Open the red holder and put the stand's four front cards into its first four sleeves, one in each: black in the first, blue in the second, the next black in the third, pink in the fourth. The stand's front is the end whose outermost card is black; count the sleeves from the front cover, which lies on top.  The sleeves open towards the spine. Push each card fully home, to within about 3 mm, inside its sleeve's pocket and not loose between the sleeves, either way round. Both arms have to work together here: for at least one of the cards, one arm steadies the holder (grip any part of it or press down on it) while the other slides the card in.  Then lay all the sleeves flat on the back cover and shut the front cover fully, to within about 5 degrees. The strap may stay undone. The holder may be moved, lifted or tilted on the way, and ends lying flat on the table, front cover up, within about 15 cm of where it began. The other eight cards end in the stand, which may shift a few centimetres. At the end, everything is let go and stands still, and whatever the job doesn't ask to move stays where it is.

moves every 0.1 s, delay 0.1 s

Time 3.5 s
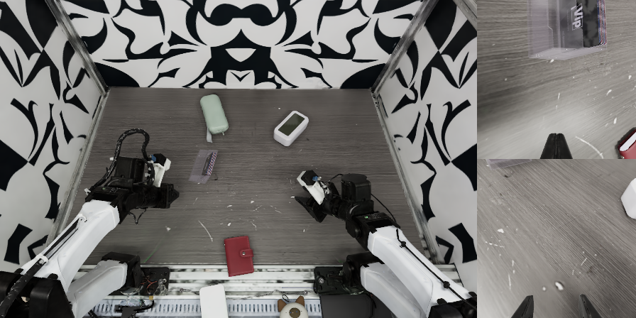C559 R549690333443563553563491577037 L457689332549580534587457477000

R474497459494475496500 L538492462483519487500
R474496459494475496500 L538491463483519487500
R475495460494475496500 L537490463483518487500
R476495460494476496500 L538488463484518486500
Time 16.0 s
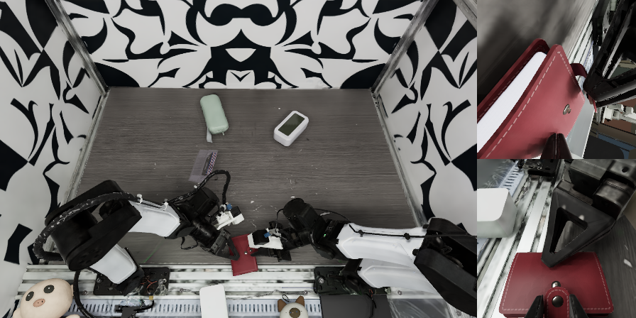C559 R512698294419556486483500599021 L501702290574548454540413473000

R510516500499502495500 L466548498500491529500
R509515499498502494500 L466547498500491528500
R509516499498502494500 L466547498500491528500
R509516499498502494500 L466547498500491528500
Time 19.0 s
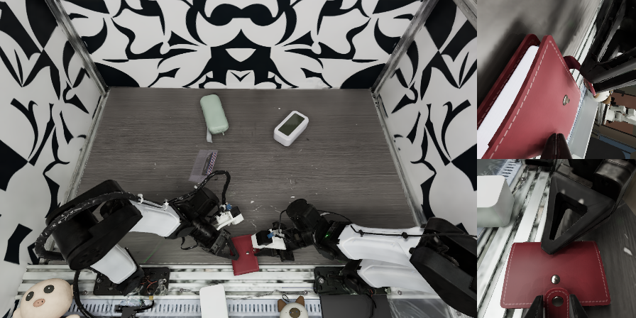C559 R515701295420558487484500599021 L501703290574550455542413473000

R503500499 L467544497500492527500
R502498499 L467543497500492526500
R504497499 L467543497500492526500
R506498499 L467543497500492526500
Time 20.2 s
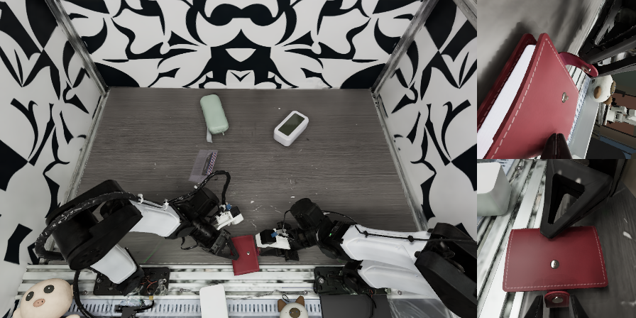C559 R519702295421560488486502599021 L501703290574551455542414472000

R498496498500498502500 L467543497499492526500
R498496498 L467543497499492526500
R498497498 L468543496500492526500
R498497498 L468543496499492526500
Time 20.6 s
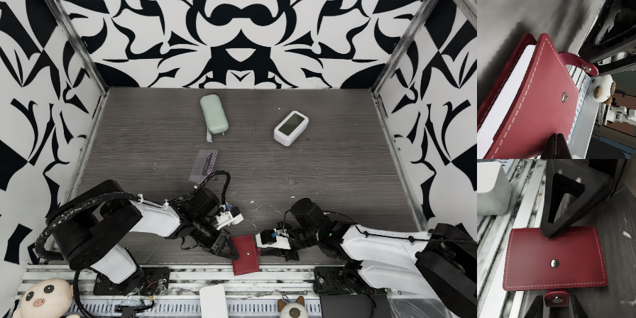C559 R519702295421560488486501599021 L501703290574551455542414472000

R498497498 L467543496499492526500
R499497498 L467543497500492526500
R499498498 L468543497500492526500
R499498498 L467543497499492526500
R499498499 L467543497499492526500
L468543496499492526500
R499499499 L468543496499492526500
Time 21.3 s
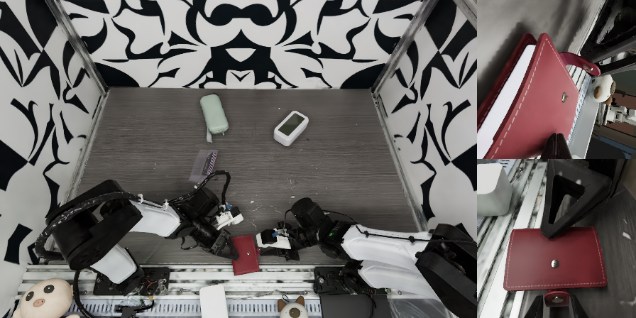C559 R519702295421560488486501599021 L501703290574551455542414472000

R499499499 L468543496499492526500
R499499499 L467543497499492526500
R499499499 L467543497499492526500
R499499499500500501514 L476532498500494520500
R499499499500500501510 L484522498499496513500
R499502501500499500500 L490513499499497508500
R499504505502499500500 L495504500500498503500
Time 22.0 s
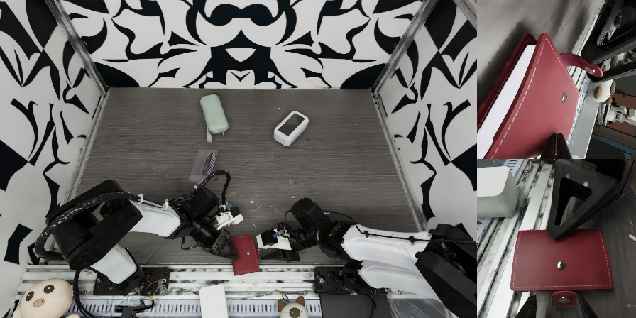C559 R519701294421559485484503599032 L501703290574550455542414473000

R498507504 L495497500500498504500
R497508505502500502500 L494491501500498504500
R496506507503501503500 L491482501501498504500
R496503509504502503500 L491476503502498502500
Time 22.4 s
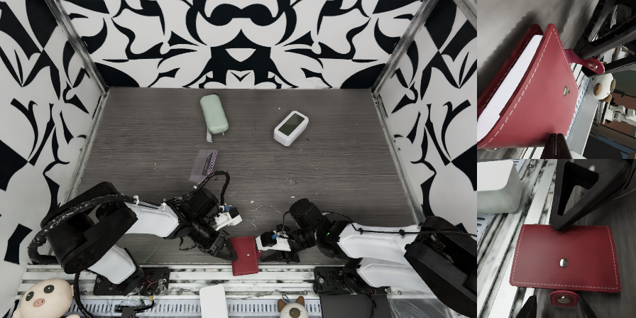C559 R519704292422559481481507598032 L499702289572552454545414475000

R495500510505502503500 L493478504503498501500
R495498510505502503500 L492482505502498501500
R496499510505502502500 L491486504
R497500509505503501500 L492487505
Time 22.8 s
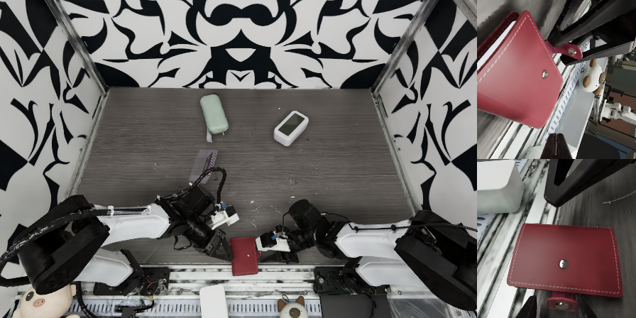C559 R518705292421558480480506598032 L497696288572552454546415475000

R498500509504503501500 L494486505503499500500
R499501508504503500500 L495487505503500500500
R500502508503503499500 L496487505503500499500
R500502506502502499500 L496487506503499499500
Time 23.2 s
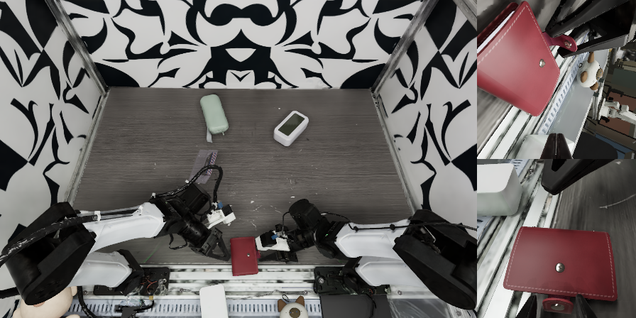C559 R517704293420557482480503598032 L495693288571553453547415476000

R501502504 L496487505503499499500
R501501503 L498489505503499498500
L500491506503499498500
L501493506503499498500
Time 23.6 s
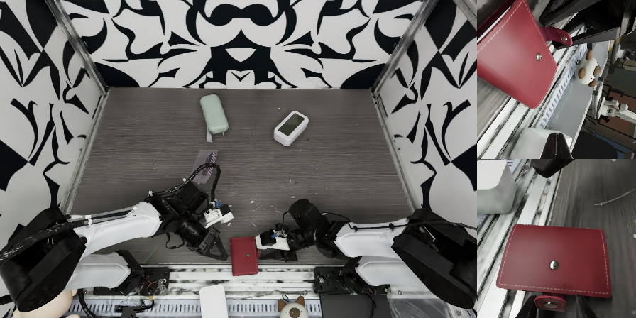C559 R518705294420558484482502598032 L493691287570553453548416476000

L501493507503499498500
L502493507504499497500
L503493508504499497500
L503494507504500497500
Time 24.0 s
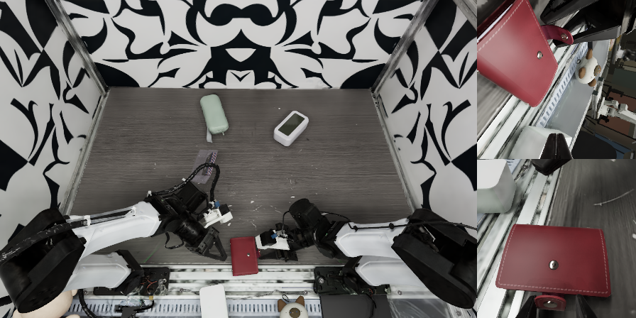C559 R518705295420558484482502598032 L493690288571553454548416475000

L502496505503500498500
L501499502
hold
hold
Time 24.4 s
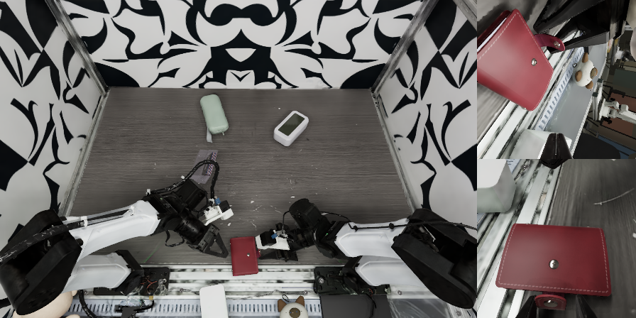C559 R518705295420558484482502598032 L494689289572553455546415473000

hold
hold
R499499500500500500495 L494495513506502499505
R499499500500500500495 L489489525512503497500
R499499500500500501490 L490488525512503497500
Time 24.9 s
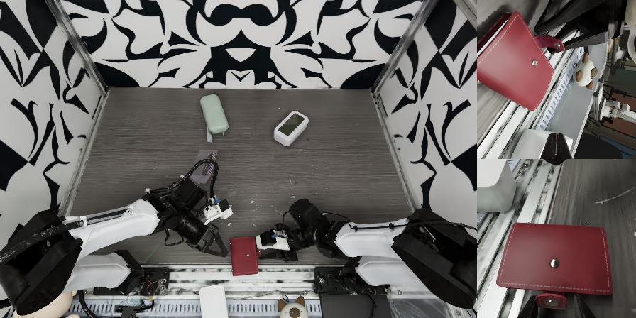C559 R518705294420558484482503598029 L493688291573554457545416471000

R498498500501500501490 L487492525514506497500
R498498500501500501490 L482497524515508499500
R499498501501500501490 L484500519511507500500
R499498502501501501495 L485501520514508499500
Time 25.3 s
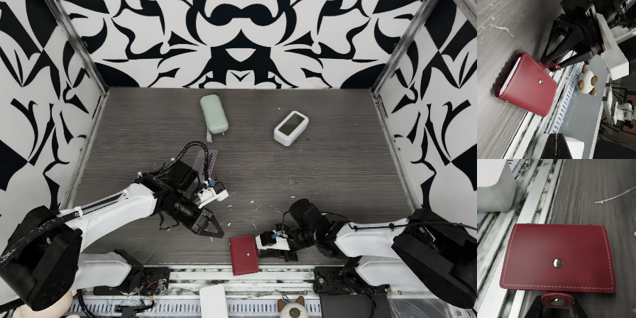C559 R518705294420558484482503598021 L490683304576556466538420454000

R499499501501500501495 L484504521516509498500
R504499509501502500495 L481505530518508498500
R511500518500505500505 L480505535521508497500
R516500523500506500500 L481504534522510496500
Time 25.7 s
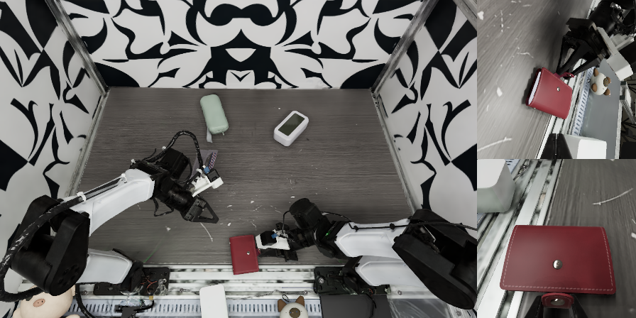C559 R518705296420558486484502599021 L486682313576558471533427441000

R517500522499505500500 L482505533522511496500
R517500517499502500500 L482505533521511496500
R517500516498501501500 L482504533521510496500
R517501514497501501500 L483504533521510496500
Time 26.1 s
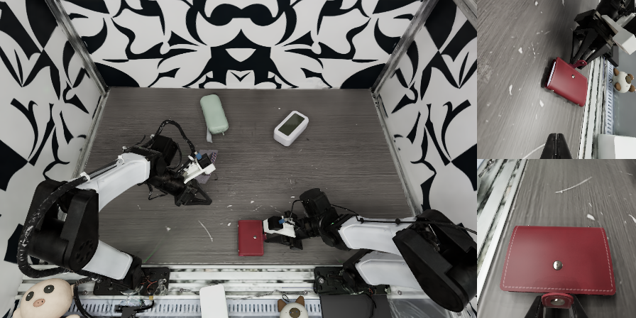C559 R524704307419558496495499600021 L481682326578559480525441423000

R517503513496501500500 L483504533521510496500
R517503511496501500500 L484504533521510495500
R517502512496501501500 L483504533521509495500
R511502504496500501500 L484503533520509494500
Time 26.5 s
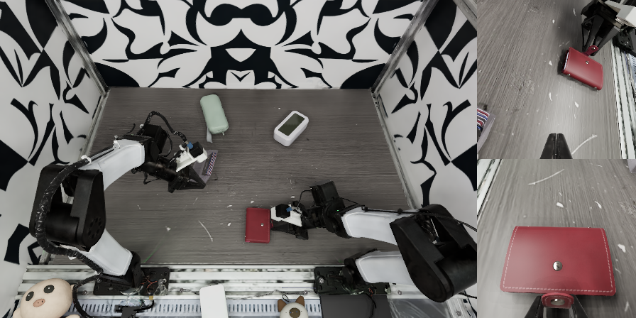C559 R530704316419559504503498600021 L474683340580559490515464408000

R505502495495498501500 L485502534520509494500
R500502489495496502500 L487502534518509493500
R499502489495496502500 L489502530516509493500
R499501490495497502500 L492503522512507493500
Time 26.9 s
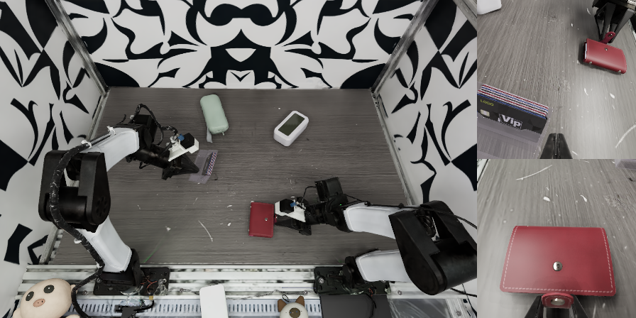C559 R532704318419559505504497600021 L469683353582557497507486401000

R499501490495497502500 L494503516508506494500
R500501491495498501500 L495503512504505495500
R500501493497498501500 L496503511502503495500
R500500496 L497504508500502495500
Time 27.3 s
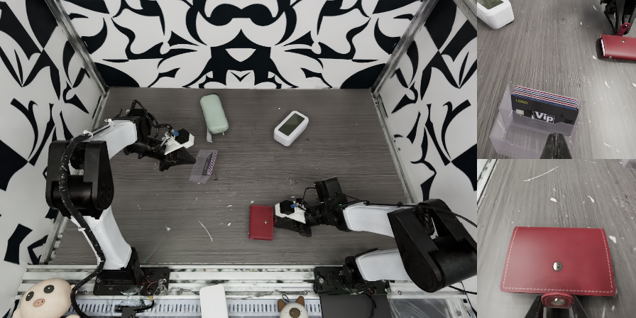C559 R532704316419558501502500600021 L467684360583555500502497400000

L498504504499502496500
L499504504498502496500
L498503504498501496500
L498503503497501496500
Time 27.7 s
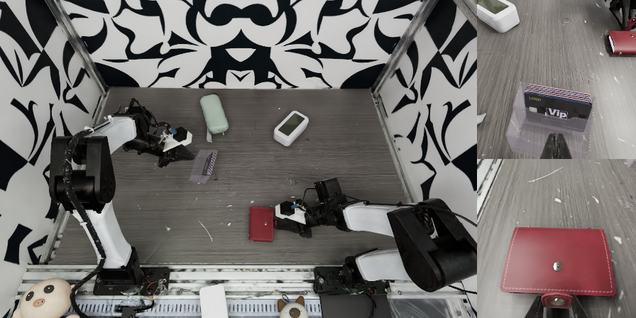C559 R532704315418558500501501600021 L465684363584554501499502400000

L498504503497500496500
L500504500496500496500
L501504498495500497500
L501503497494500497500
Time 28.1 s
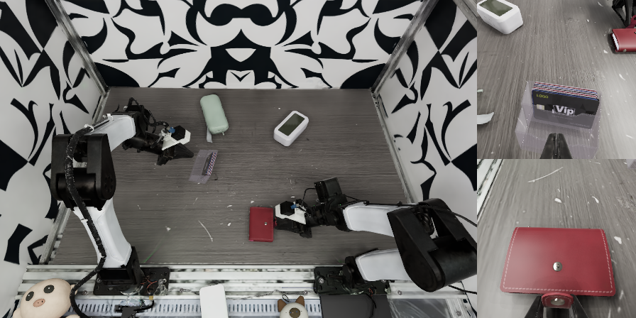C559 R532704315418558500501501600021 L465685365585553501499505400000

L501503497494500497500
L501504496494500497500
L501504495493499497500
L501503496494499498500
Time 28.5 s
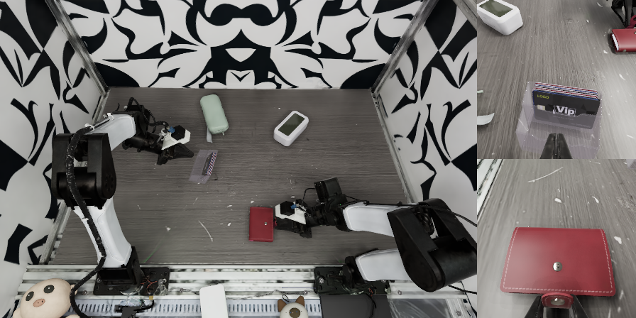C559 R532704315418558500501501600021 L465685365585552500498503400000

L501501497496499498500
hold
hold
hold
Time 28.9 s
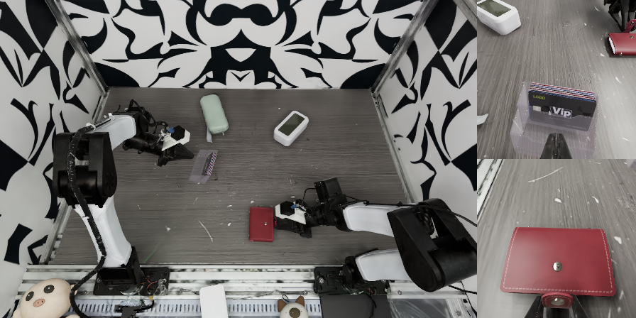C559 R532704315418558500501501600021 L465685364586551499499501400000

hold
hold
R500500501500500500530
R500500501500500500530
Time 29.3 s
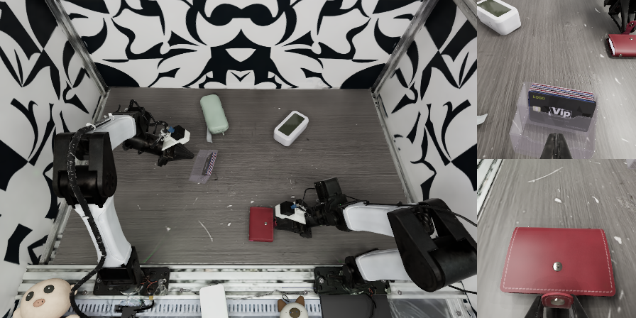C559 R532704315418558500501501600032 L465685364586551499499500400000

R500500500500500500518
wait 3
R502499499499503500500
R503497499499505501500
R505495496497505501500
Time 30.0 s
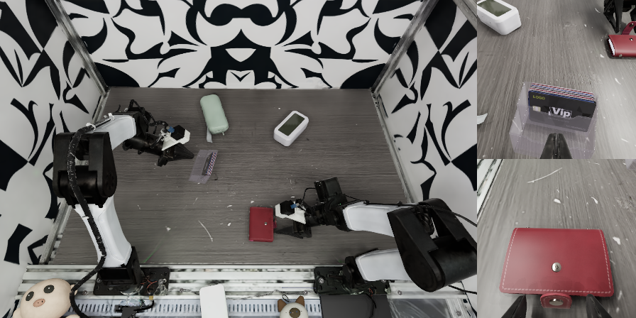C559 R532704316418557500502502600049 L465685364586551499499500400000

R505494493495504501500
R504495493491504501500
R503497492487505501500
R502497495485505501500
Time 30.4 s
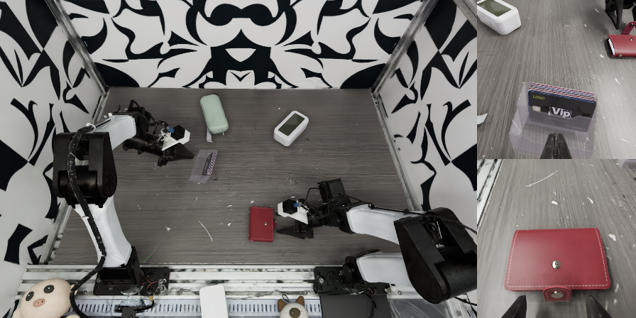C559 R533703315418557501506507600049 L465685364586551499499500400000

R500495498485506501500
R500493501482507501500
R500494500478508501500
R501495500475509500500
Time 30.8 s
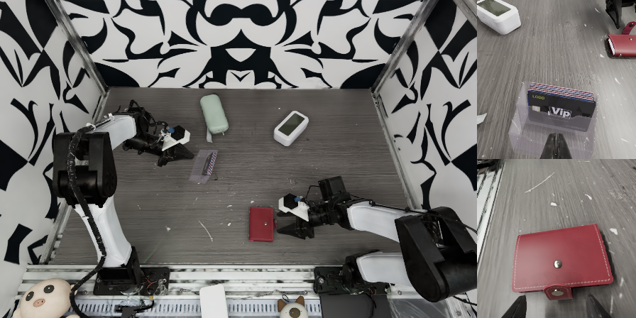C559 R533701315417556498511519597049 L465685364586551499499500400000

R501496499474509500500
R500496499473509501500
R500496499473510501500
R500496499473510501500
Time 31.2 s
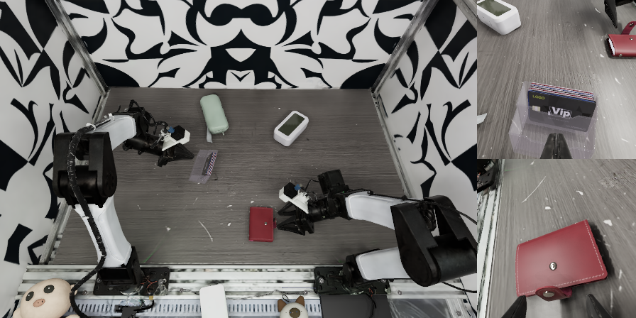C559 R533700316417555493520541589049 L465685364586551499499500400000

R500496499473510501500
R500496500473510501500
R499497500473509501500
R499497500473509501500
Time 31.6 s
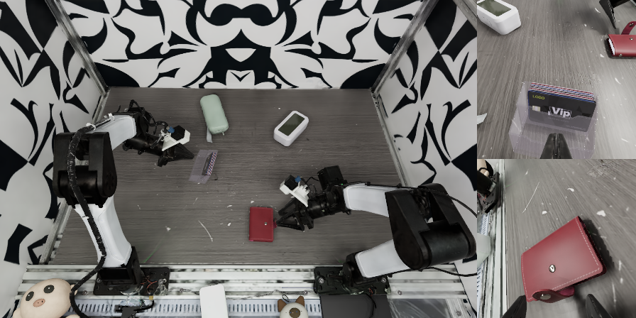C559 R533700318415552488528563572049 L465685364586551499499500400000

R498497500472510501500
R498498500472510501500
R498498501472510501500
R498499501473509501500
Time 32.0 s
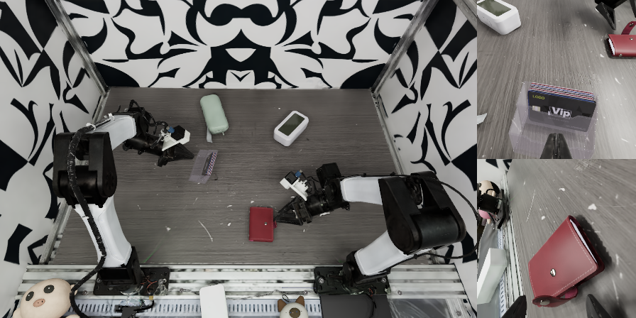C559 R533700319414548483534579551049 L465685364586551499499500400000

R499500502474509501500
R499501501475509501500
R499501501475509501500
R498502501475509501500
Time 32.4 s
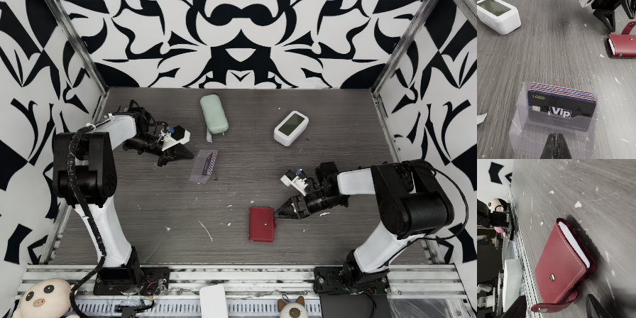C559 R533701320412543481537588529049 L465685364586551499499500400000

R498502501475508501500
R499501500482506501500
R500499499488504500500
R500498497493502500500
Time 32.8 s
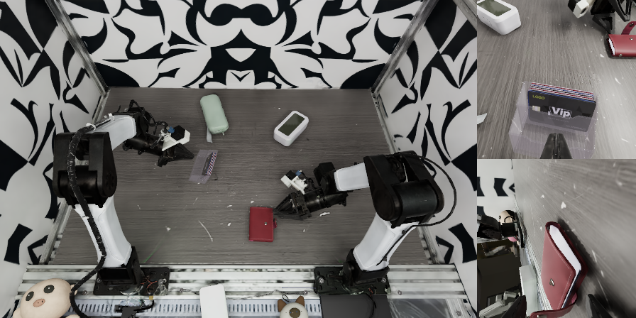C559 R532702321410539479538592512049 L465685364586551499499500400000

R500498497495501500500
R500498497496501501500
R500498497497500501500
R500499498
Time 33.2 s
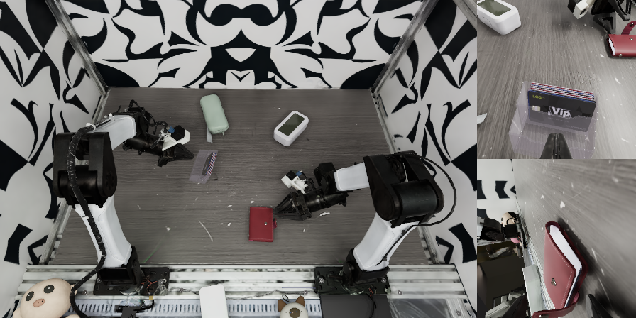C559 R532702321410538479537592508049 L465685364586551499499500400000

hold
hold
hold
hold
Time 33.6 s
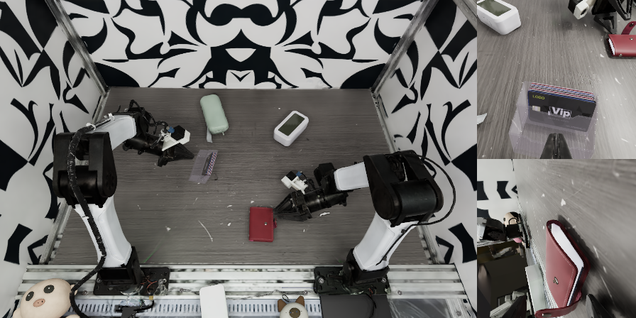C559 R532701320410537478537593506049 L465685364586551499499500400000

hold
hold
R494500503501501500500
R489501506
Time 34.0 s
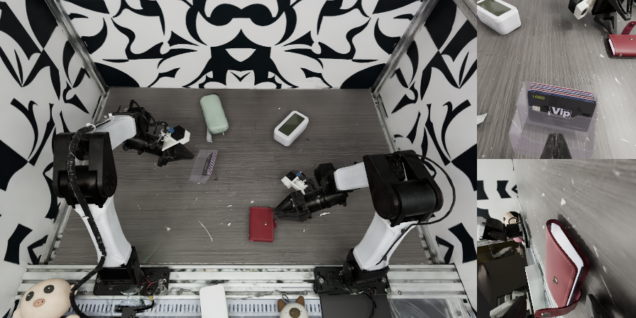C559 R532701321410537478537593506049 L465685364586551499499500400000

R487500505
R487499501
R488497499
R488494500
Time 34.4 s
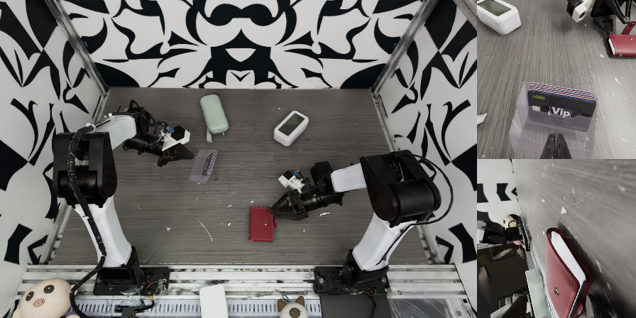C559 R529702321410538479538593505049 L465685364586551499499500400000

R488491502501501500500
R489489503
R490489503501503498500
R490489503501505496500
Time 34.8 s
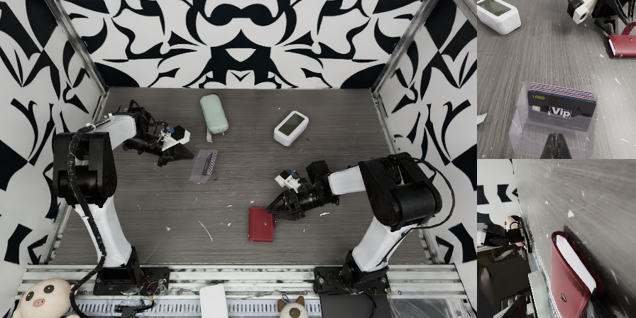C559 R526700322410537479538593502049 L465685364586551499499500400000

R489489502502507492500
R489491502503509488500
R488491503503510485500
R488492504504512484500
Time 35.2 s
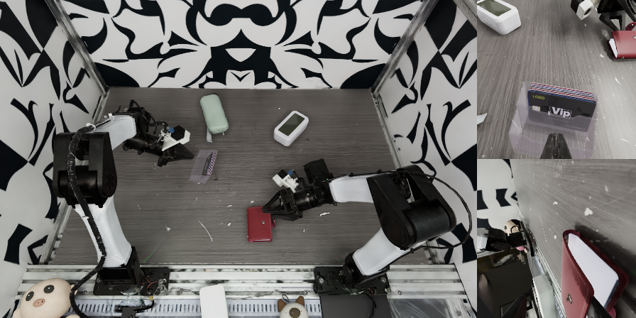C559 R523696320412544482545590500049 L465685364586551499499500400000

R488492504504513485500
R488493503504515487500
R487494502503516489500
R486494502504516490500
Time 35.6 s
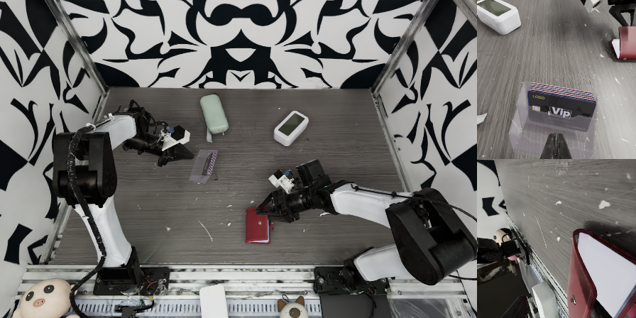C559 R519693317417554488554584499049 L465685364586551499499500400000

R486494504504515491500
R485493506505515492500
R484493508506514493500
R482492509507513494500
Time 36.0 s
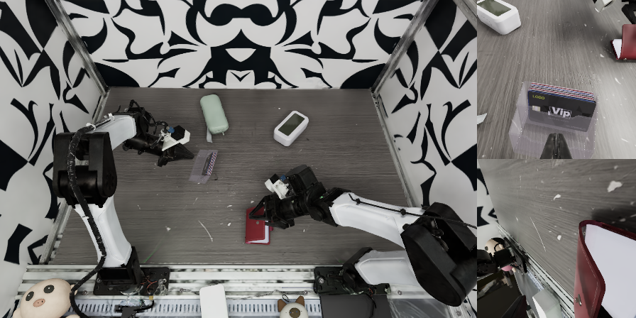C559 R514693313422562493563578494049 L465685364586551499499500400000

R479490513507510496500
R477487516508508497500
R476489518508506497500
R477495515506506495500
